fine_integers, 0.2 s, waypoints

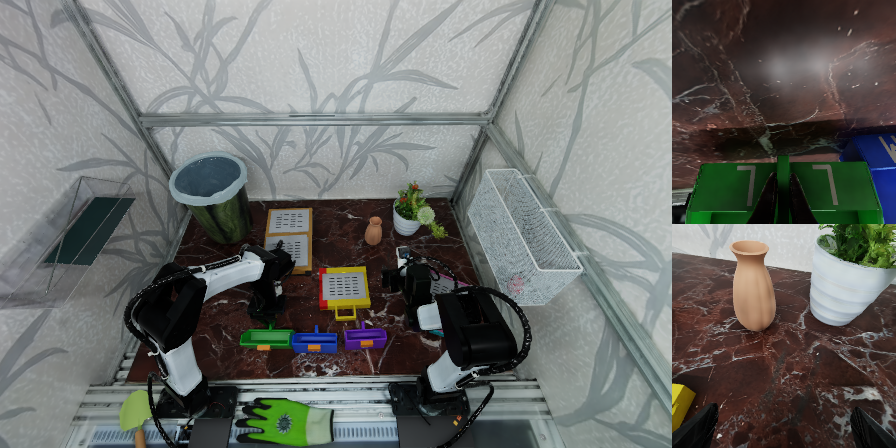R 376 -272 76, 90 7 -42, 12 -99 7, 91. L 192 130 51, -36 -4 -93, -4 -100 6, 8. Camera -116 -58 893, 64 -1 -77, -1 -100 0
37596,-27173,7621,26417,2164,16851,9120,19238,13043,5142,30387,-705,-5638,795

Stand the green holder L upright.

37599,-27169,7629,26416,2165,16856,9120,17382,13724,5571,30305,-67,-8138,0
